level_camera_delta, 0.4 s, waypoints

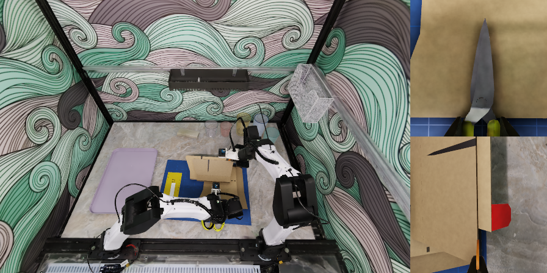R 130 757 490, -39 86 32, 7 -32 95, 2. L 37 865 297, 1 89 46, 100 2 -6, 34. Camera 887, 0 76 65, 100 0 0

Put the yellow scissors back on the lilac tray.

R500500500500500500498 L495469497500500500486
